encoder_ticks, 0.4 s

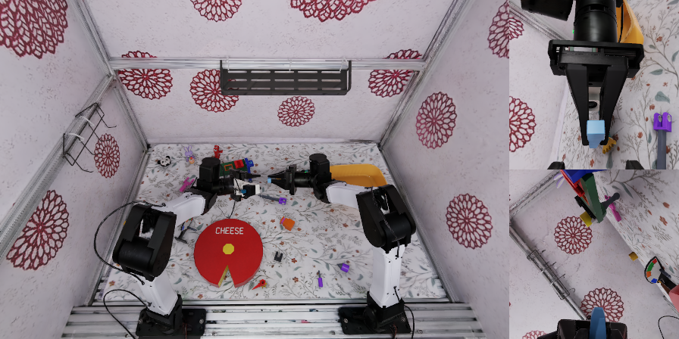R joints 18 119 71 24 -56 107, 440 -11 143, 23 95 -23, -61 -4 -79, 11. L joints -17 101 58 19 49 69, 398 47 178, 34 -90 -27, -66 -3 -75, 37. Camera -129 61 885, 64 -1 -77, -1 -100 0
2249,3399,2857,2323,1413,3264,11,1850,3201,2706,2262,2605,2837,37

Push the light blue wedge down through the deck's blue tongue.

2250,3397,2855,2320,1418,3259,0,1850,3202,2706,2262,2605,2837,37
